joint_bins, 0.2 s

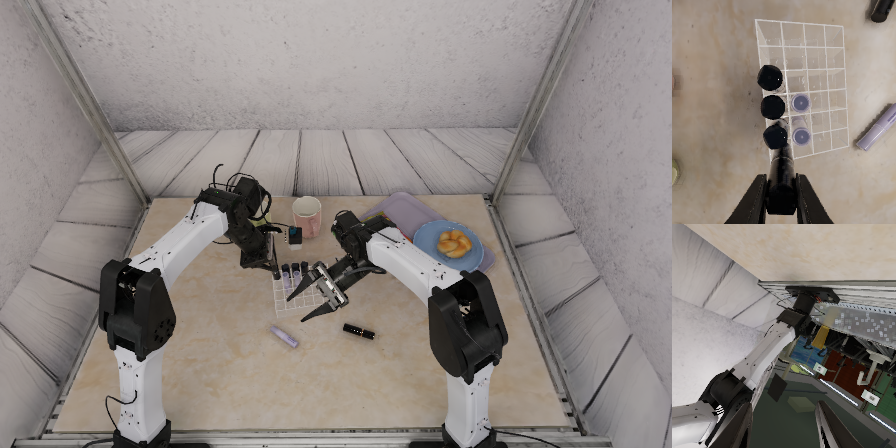R joints 31 110 92 -70 -69 64, 237 16 211, -46 81 -36, -69 -58 -43, 45. L joints -21 120 109 -69 17 63, 400 101 134, 7 -34 -94, -100 -8 -5, 19. Camera -129 -57 884, 66 0 -75, 0 -100 0

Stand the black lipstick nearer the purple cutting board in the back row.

128 128 128 128 128 128 125 128 131 129 127 128 125 17
